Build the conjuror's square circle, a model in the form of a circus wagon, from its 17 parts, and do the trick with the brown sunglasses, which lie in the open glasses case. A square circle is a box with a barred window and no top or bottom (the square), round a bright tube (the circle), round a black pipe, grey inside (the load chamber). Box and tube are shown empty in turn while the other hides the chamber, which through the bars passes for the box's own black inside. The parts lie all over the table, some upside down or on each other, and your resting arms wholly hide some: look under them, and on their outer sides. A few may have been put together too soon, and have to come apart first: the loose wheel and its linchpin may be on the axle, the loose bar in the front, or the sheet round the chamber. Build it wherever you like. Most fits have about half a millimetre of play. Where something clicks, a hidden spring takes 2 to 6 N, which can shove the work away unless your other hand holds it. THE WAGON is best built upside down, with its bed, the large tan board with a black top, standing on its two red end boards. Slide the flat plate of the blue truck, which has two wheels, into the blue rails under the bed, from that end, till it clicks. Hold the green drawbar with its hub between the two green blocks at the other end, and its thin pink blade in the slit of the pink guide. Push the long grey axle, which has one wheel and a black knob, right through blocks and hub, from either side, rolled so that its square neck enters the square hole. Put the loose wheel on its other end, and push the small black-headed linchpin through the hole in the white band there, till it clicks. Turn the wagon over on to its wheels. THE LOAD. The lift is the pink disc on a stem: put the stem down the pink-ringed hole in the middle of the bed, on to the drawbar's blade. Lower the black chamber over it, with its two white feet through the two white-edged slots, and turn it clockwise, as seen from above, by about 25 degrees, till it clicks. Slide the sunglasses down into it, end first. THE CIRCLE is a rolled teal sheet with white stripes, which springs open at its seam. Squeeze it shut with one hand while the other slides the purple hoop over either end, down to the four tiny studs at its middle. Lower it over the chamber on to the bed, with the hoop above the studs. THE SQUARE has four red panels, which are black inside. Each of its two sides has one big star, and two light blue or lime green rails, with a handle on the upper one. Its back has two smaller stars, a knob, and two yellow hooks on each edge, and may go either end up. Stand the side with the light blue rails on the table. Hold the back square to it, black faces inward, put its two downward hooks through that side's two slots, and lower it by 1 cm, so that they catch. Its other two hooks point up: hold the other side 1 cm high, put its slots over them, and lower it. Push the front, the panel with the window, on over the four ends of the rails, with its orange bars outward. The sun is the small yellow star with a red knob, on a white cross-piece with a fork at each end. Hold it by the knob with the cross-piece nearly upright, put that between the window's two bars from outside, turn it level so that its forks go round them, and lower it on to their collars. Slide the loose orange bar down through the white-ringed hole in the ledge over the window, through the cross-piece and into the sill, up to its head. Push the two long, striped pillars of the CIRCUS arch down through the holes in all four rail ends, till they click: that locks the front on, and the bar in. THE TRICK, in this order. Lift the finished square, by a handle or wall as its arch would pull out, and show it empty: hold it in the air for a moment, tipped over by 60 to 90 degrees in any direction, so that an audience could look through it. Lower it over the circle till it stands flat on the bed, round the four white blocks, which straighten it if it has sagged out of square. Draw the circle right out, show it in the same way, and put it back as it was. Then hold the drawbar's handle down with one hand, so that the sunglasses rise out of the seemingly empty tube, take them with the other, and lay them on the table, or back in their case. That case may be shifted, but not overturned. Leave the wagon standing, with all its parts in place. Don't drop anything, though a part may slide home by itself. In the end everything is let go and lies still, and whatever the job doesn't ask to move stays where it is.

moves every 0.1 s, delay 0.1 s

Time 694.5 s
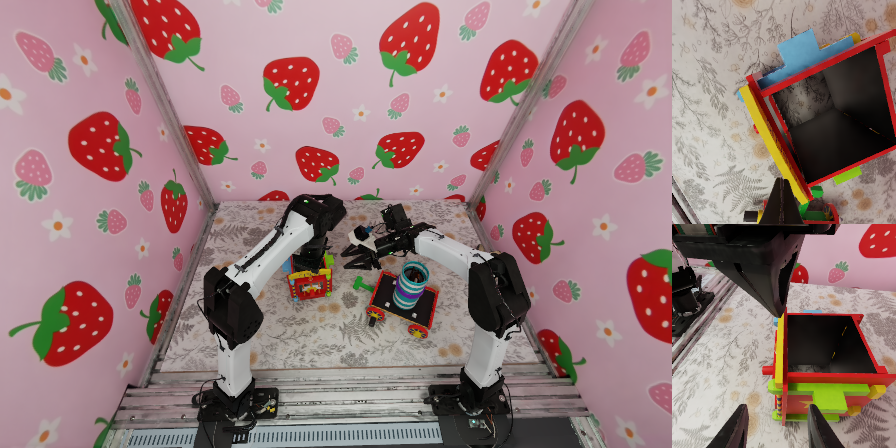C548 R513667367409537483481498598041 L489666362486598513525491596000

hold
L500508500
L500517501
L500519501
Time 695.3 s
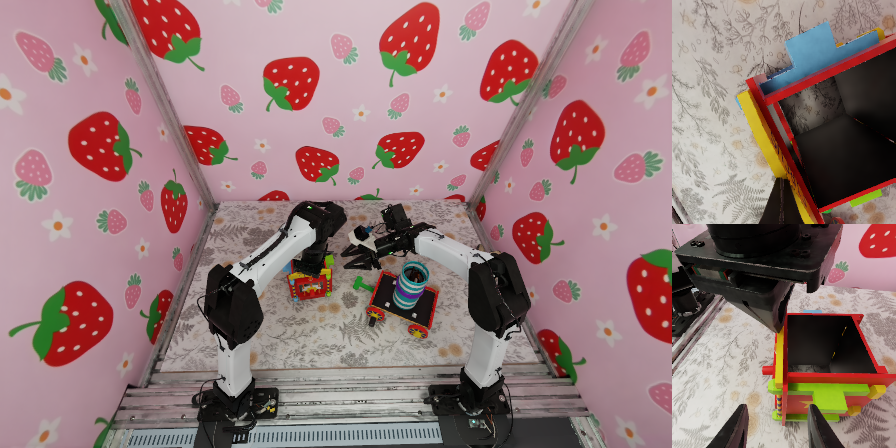C548 R513667367409537483481498598041 L488672362484598510525494597000

L503533492491500501500
L503544489486500503500
L503555485482500504500
L503554485482500504500
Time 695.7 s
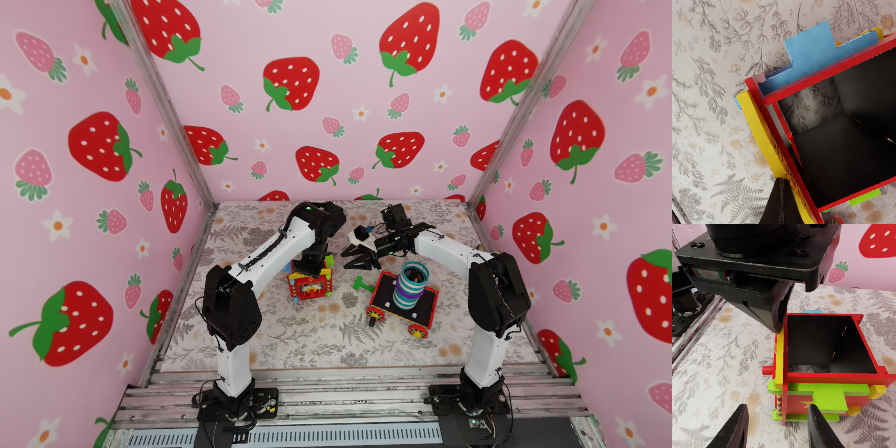C548 R513667367409537483481498598041 L488672362485598511525493597000

L503552486483500504500
L501531491490500503500
L500512496497500501500
L500505500500500500500
L499498502503500500500
L499485502
L499471501
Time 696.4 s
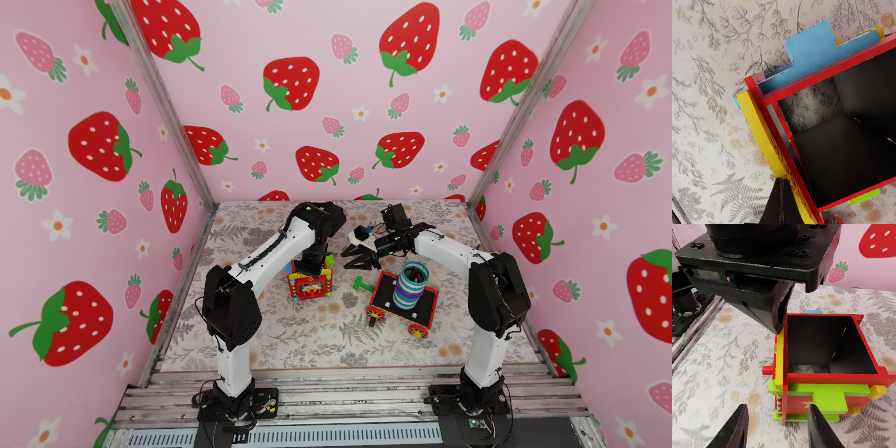C548 R513667367409537483481498598041 L489672362485598511524493597000

L499472501
L497484498
L495499495498500503500
L496503496498500503500
